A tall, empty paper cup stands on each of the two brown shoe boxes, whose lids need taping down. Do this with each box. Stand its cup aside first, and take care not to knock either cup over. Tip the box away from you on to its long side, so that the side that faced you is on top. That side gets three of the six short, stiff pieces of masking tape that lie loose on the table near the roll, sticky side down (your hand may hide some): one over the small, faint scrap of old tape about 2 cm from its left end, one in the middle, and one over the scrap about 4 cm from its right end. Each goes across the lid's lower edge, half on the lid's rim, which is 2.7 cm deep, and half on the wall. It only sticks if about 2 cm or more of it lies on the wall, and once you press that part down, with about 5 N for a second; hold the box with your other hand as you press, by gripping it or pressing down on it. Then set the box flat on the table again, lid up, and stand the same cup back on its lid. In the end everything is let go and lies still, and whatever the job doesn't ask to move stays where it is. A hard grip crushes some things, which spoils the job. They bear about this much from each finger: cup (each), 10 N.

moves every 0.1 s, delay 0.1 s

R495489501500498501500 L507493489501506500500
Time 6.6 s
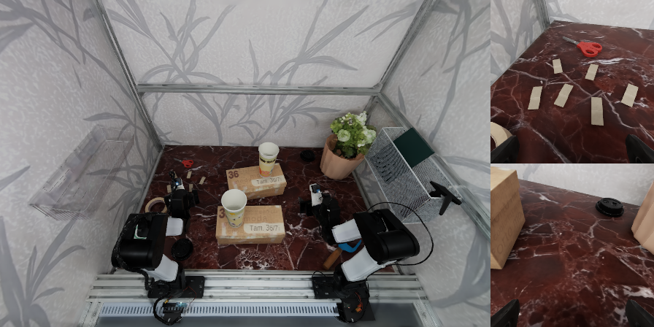C549 R579703380489539592598488517095 L427701382472543586596503529095

R490479502500496502500 L515485478501511499500
R486470504501495502500 L519481471501514499500
R482462506503494503500 L522478469501517499500
R481467504500493503500 L524486467498519500500
R483473502498494503500 L524495465495519500500
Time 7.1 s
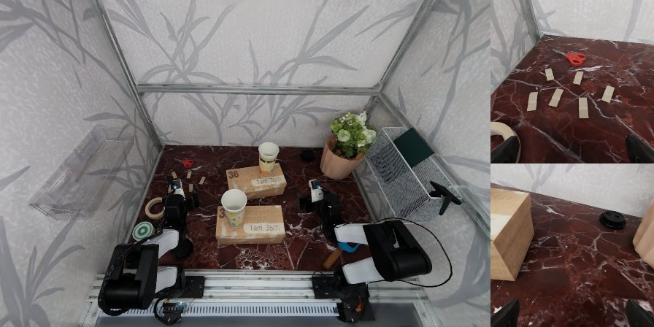C549 R575694381485537592597488521095 L432691374484536592598500517095

R482473502498494504500 L524498464494519500500
R481472502498494504500 L525500463493519500500
R481472501498494504500 L524502463492519500500
R479471502499494504500 L525502462492519500500
R477471501500494505500 L525503462491520500500
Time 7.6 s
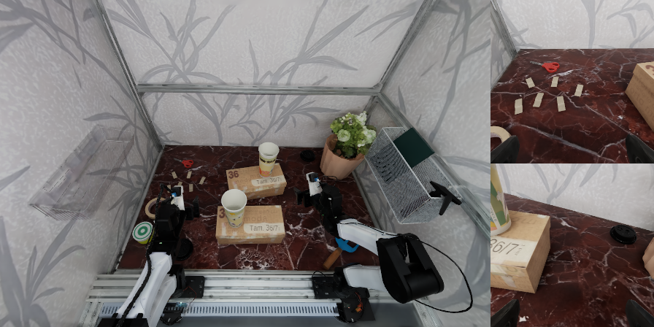C549 R569684383477537590596491528095 L440681362504531595600500496095

R477473501500494505500 L525500464492519500500
R475472501500494505500 L527494464493520500500
R474470502501494505500 L530489463495521500500
R474470502501494505500 L529487465496520500500
R472472502501494505500 L531488465497520499500
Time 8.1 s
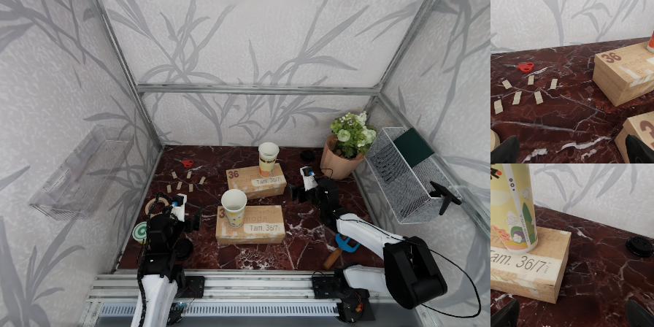C549 R559677383469537587593494536095 L448676350524532591597500474095

R470473501501495505500 L533488465496520499500
R470476501501495505500 L532488466497519499500
R471479504501496505500 L535485466498520499500
R473483506500497504500 L535485467499519499500
R474484507500498504500 L533485469500518499500
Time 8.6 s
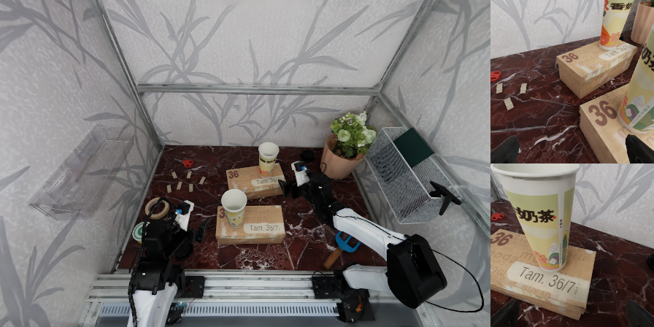C549 R547670383459535584589497545095 L460671338546533583587499452095

R475483510501498504500 L528485475500514499500
R479483512501499504500 L521486483500508499500
R482485513501500503500 L518486489500505499500
R487487510501500503500 L509489496
R489489510 L504490507500495499500
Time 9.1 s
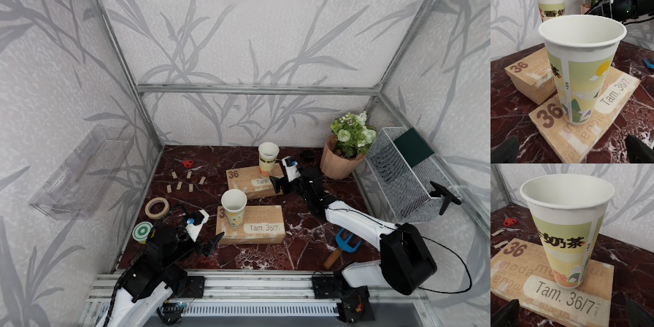C549 R538667387454535582587499549095 L474667327567533566570500429095

R491490511 L502489513501494498500
R491490511 L504487514502495497500
R493489510501501502500 L506486511503497497500
R494489509502501502500 L507486509503498496500
R494489509502501503500 L507487508503499496500
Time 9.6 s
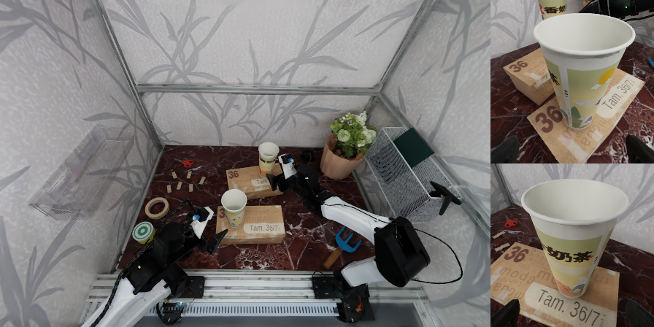C549 R535666389454535582587500549095 L477667330565535568572500431095

R493490509501501503500 L507488508502499497500
R493489510502501503500 L507489507502499497500
R494487508502501503500 L506491505502499497500
R496488506502501502500 L503490503502499497500
R497489504502501502500 L501490503502498497500
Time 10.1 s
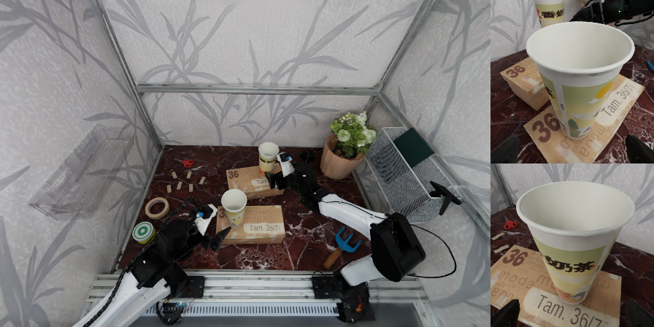C549 R534666391454535581587500549095 L479666332566534568572500430095

R497490504502501502500 L500492503501498497500
R497491504502501502500 L500493502
R497491504 L500493502
R498491503 L500494501
R499493502 L500495501
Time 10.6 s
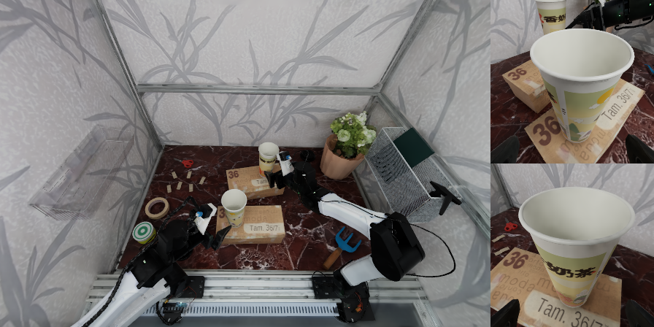C549 R533665392454534582587500549095 L479665332565532569573499431095

R500496501 L500496500
R500497501 L500496500
R500497501 L500497500
R500497501 L500498500
R500498500
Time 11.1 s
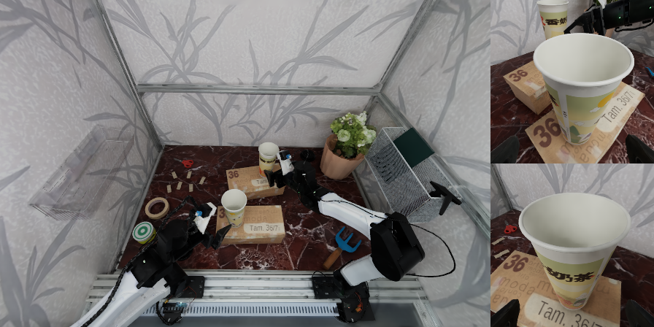C549 R533664392454534582587501549095 L479664333565531569573498432095

R500498500
hold
hold
hold
R495497510 L506500502
R490495520 L512500504
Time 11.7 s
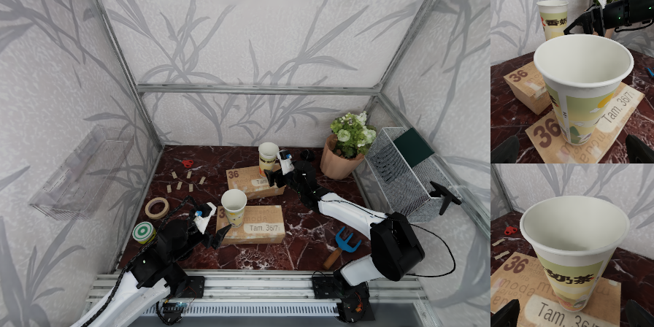C549 R533664393454533583587501549095 L480664333565531569573499432095

R486496527 L518501510
R486502527 L519499516
R492507516 L511496514502498499500
R493508514497500499500 L511494514502498498500
R494508513497500499500 L511492513503499497500
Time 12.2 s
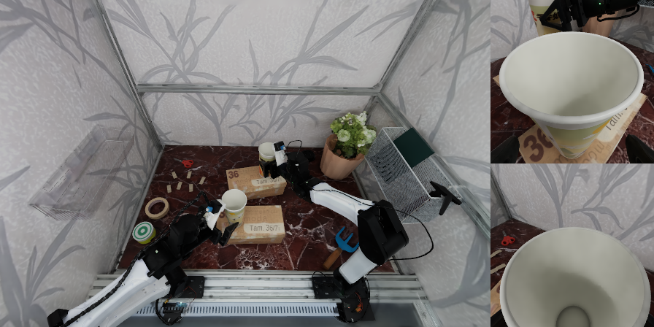C549 R528661402454530583587501549095 L486666336565534568572499431095

R493507515 L512493515502499498500
R496509510497500498500 L508495511
R499511504496500498500 L506493509502499498500
R501510500496500498500 L506491507503500497500
R501510500497500498500 L506493508502500498500
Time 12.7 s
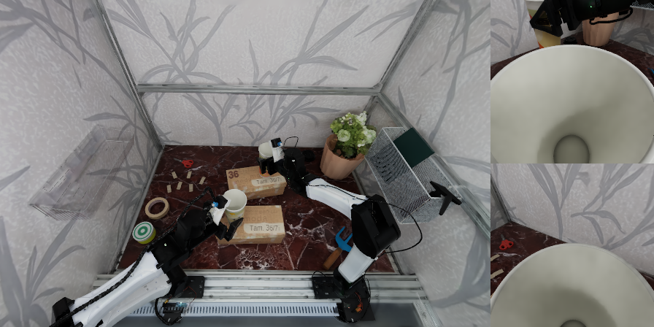C549 R525660406453530583587501549095 L490665340565534568572499431095

R501510500497500498500 L506495508
R502510500497500498500 L505495508
R501509500497500498500 L505495508
R501507500 L503495506
R500504500 L502496504
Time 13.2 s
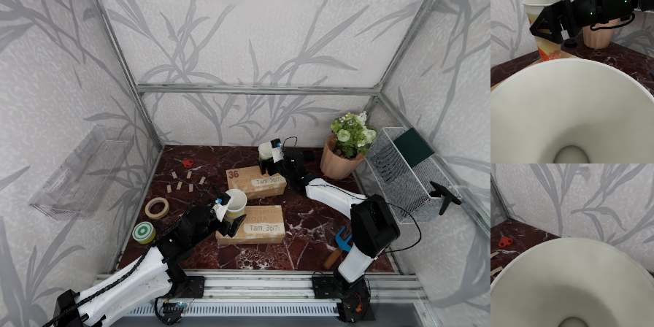C549 R525662406454532583587501549095 L492665343565533568573499431095

L500496503
L499496502
L499497501
L499497501
L499498500
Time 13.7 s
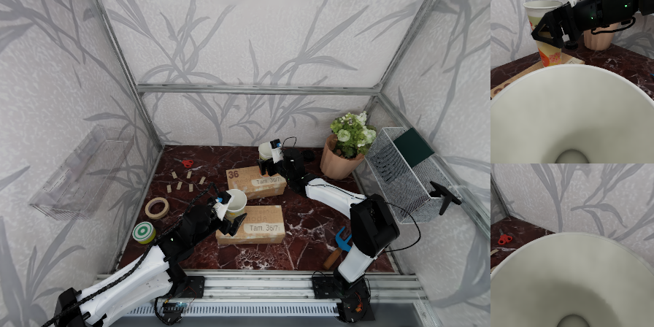C549 R525663406454533582587501549095 L493664343565533569573499432095

L499498500
hold
hold
R500499500500500500487 L501501500500500500488
R500499500500500500487 L500500500500500500488
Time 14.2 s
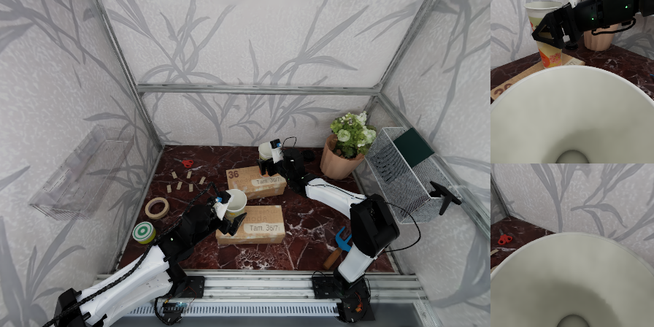C549 R525663406454533582587501549092 L493664344565532569573499431092

R500499500500500500493 L500500500501500500493
hold
hold
L500502500
R500500499500500500493 L500503500500500501493
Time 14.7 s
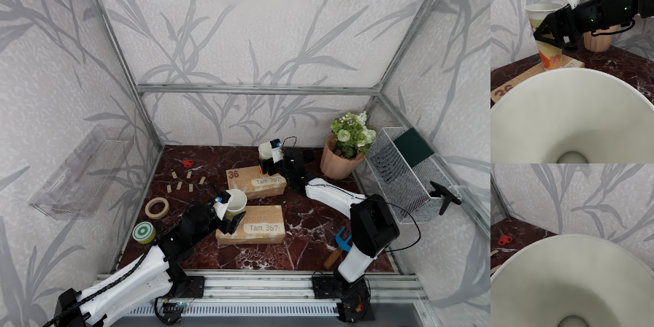C549 R525663406454533582587501549082 L493664344565532569573499431083

R500501499500500500493 L500503500500500501493
L500503500
L500502500
L500502499
L500502499
R501499500 L500501500
R501497500 L500500500
R500497500
R500497499
R500497499
R500497499
R500497499
R500497500
R501497500
R500497500
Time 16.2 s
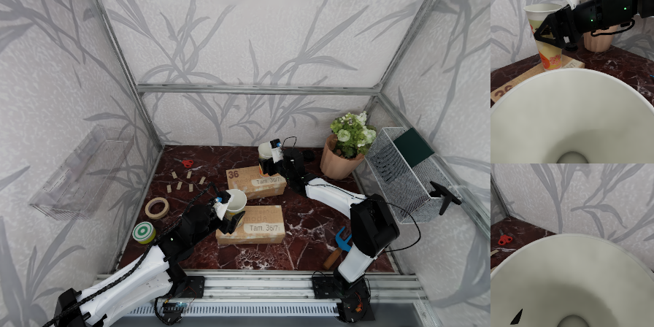C549 R525663406454533582587501549078 L493664344565531569573499431078

R500498499
R500498499
R501497500
R501498500
R500498500
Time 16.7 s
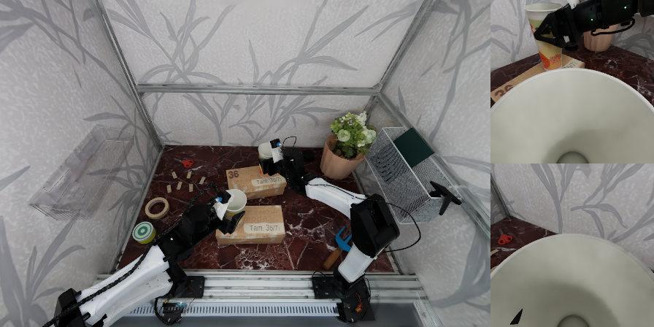C549 R525663406454533582587501549078 L493664344565532569573499431078

R500498499
R500498499
R500497500
R500498500
R500498500
R500498500
R500498500
R500498500
R500498500
R500498500
hold
R500498500
R501489500 L500485501
R501480500 L499471501
R503475503 L493469513500497499500
R506476506501501501500 L485479525499495500500
R505489505 L486500522496496503500
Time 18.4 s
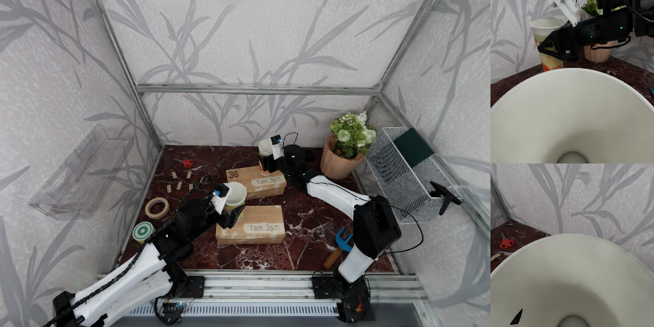C549 R525656407454532583588501548078 L492652346565527571574499433078

R509500507498502499500 L486510524496497504500
R511504509497502499500 L487509525497499502500
R512502512498502499500 L482505533499497501500
R515504518499503499500 L481498537501496499500
R516510521498503499500 L484494537503498499500
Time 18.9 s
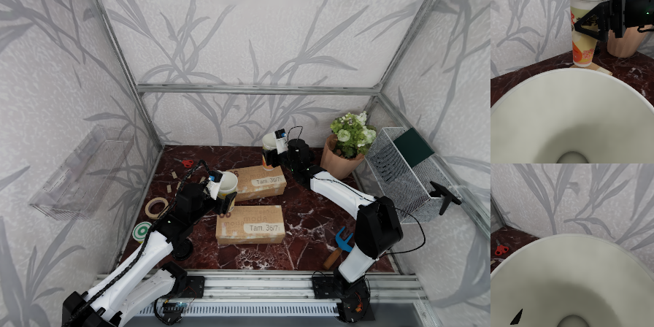C549 R530651410457531585589501545078 L483656359554535576582498442078

R518518523498504499500 L484492537503498498500
R518524525497504498500 L484492538504497498500
R517527526496503498500 L484492539504497499500
R516523527497503499500 L484493539504497499500
R516519527499503499500 L483494540504496499500
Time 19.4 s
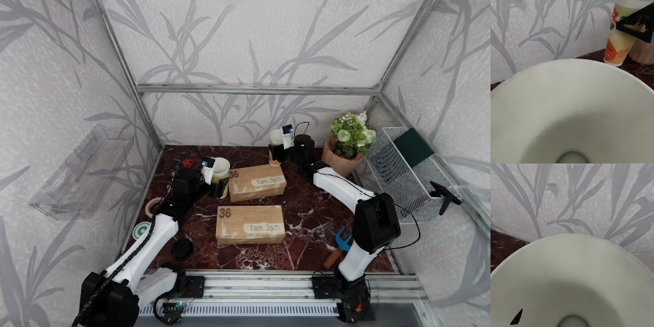C549 R539653417463532587592501539078 L476657375547536580587498450077

R516519526499503499500 L483497540504496499500
R516519527499503499500 L483498540504496499500
R516519528499503499500 L483500542504496499500
R517518528500503499500 L483501542504495499500
R517518527500503499500 L483501542504495499500
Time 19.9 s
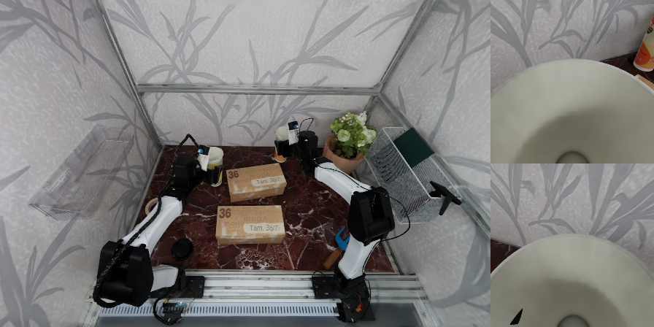C549 R547655426469532589594501533078 L468659392540536584591498458077

R517519527499503500500 L483503542504494500500
R517519527499503500500 L482504543503493500500
R517520527499503500500 L482506543503493500500
R517522527499504500500 L480508544503492500500
R517523527499504500500 L478510544503491499500
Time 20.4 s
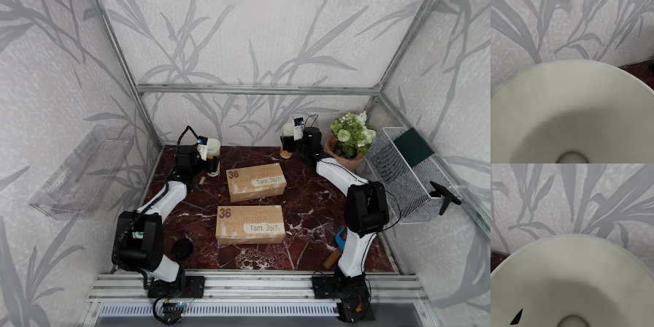C549 R555657434474532591596501527078 L464662408534535587593498464077

R517523527499504500500 L478511544503491499500
R517526525499504500500 L478510543502490499500
R516529523499504500500 L478510543502490499500
R515533522499504500500 L478510543502490499500
R513535521499504500500 L476512544501490499500
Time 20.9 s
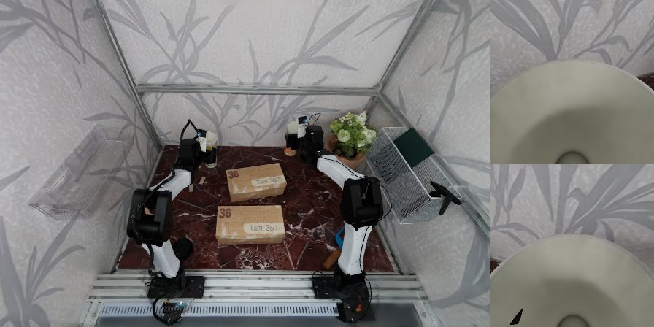C549 R562661442479533592598501522078 L459667425525534591596500473077

R512535520500504500500 L475515543501490498500
R512533519500505500500 L475516543500490498500
R512532518501505500500 L475518542500490498500
R512532517501505500500 L476518542500490499500
R512533516501505500500 L476520540499489499500
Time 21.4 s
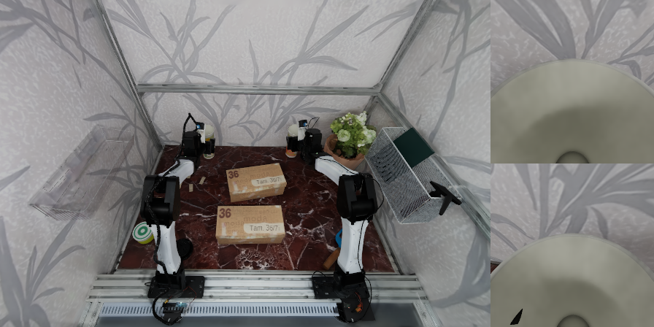C549 R566670447483534593598501518078 L453670443516532593599500483077

R509535512500504500500 L475526538498490499500
R506534509 L476531535497490498500
R504531507 L478531526496492498500
R504534505 L482535514495494499500
R504539503 L486535505496496499500
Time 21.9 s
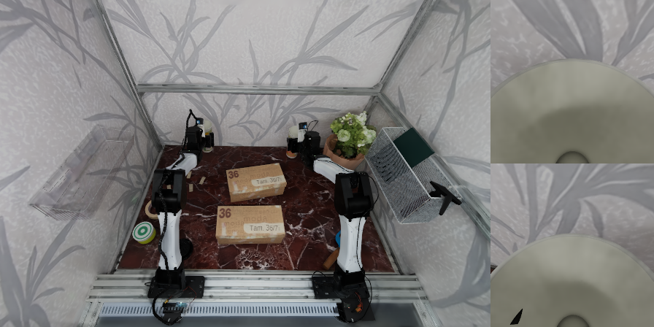C549 R568674450485531594599500516078 L449676458508530595600500492077

R504543502497501501500 L488533501497497499500
R504542501496501500500 L489528501498497499500
R504540501496501500500 L489529500498497499500
R503537501497501500500 L490531499497497498500
R503537501497501500500 L490532499497498498500
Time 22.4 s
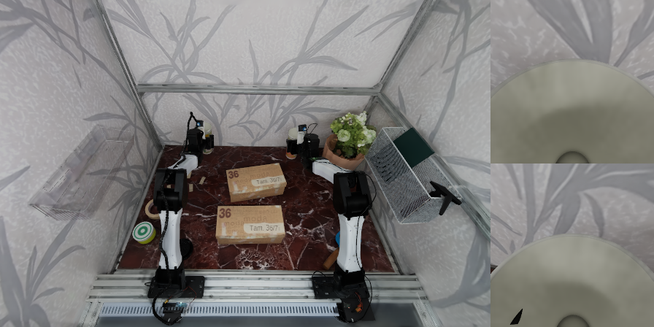C549 R568677450485530594599500515078 L448680459506530595600500493077

R503539500496501500500 L490533498497498498500
R503540500496501500500 L491533498497498499500
R503539499496501500500 L491532498497498499500
R503539499496501500500 L491531498497498499500
R504536499496501500500 L491527498497498499500
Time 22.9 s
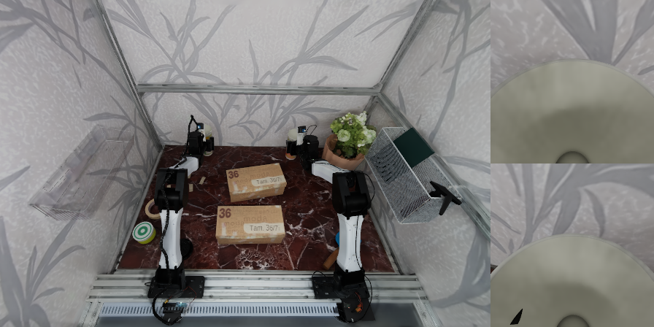C549 R568679450485530594599500515078 L448684459506531595600500494077

R504534500496501500500 L491525498497498499500
R504533500496501500500 L491523498497498499500
R503533499496501500500 L491522497497498499500
R503533499496501500500 L491523497497498499500
R503533499496501500500 L491523497496499499500
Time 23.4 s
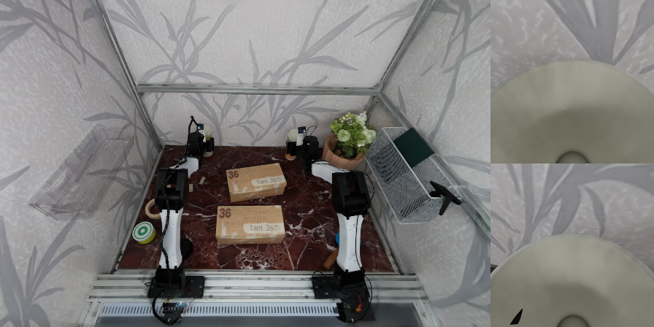C549 R568680450485529594599500515078 L448685459506530595600500494077

R503531499495501500500 L492521498496499499500
R503520499497501500500 L493514499
R502504500 L498505499
hold
L502500499
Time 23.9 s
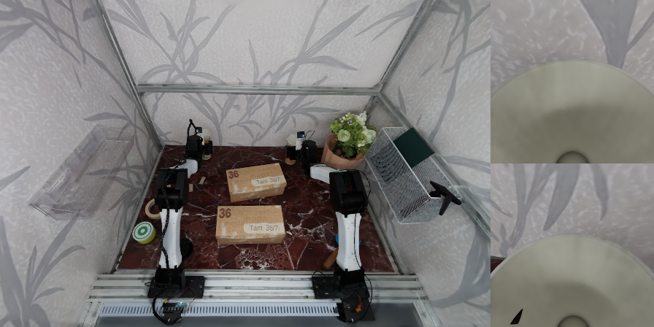C549 R569688450486533593599501515078 L445690458504533594600499496077

L502500499
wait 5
R500500500499500500517 L501500499500500500518
R500500500499500500517 L501500499500500500518
R500500500499500500510 L501499500500500500510
L501495501
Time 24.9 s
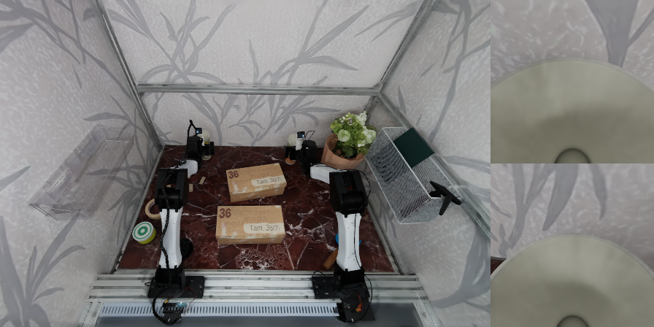C549 R569688450486533594599501514093 L445692458504534594600499496093

L501495501
L500494501
R501498491 L500494493
R502497483 L499494484
R504494469 L499492469
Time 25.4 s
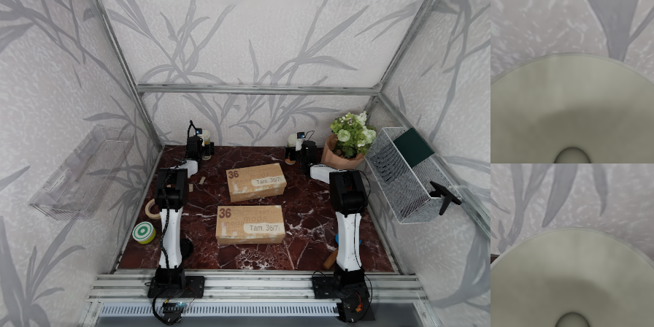C549 R569691449486536592599501514094 L445694457504536593600499496093

R505479462505500501500 L499480462504500500500
R503463473509500502500 L499468473507500500500
R503454476512500502500 L499465474509500500500
R503457473511500502500 L499467471509500500500
R505466462508500501500 L499473460506500500500
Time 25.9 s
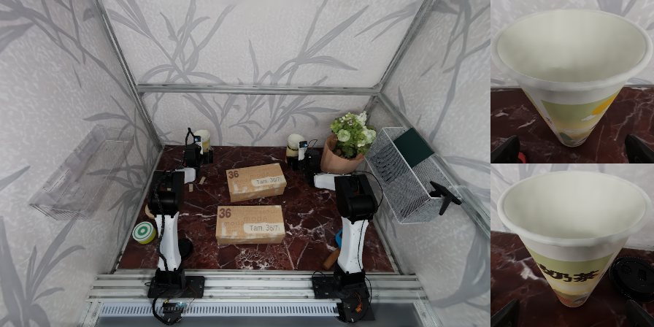C549 R571694434487540591599501514094 L444695443504539592600499496093

R503470474508500501500 L500473474507500500500
R501475476510494498492 L503475475509506503492
R498481473511488495492 L506482472510512507492
R498487472509487493495 L508489470508514508495
R495485471511483492491 L508487469509516510491
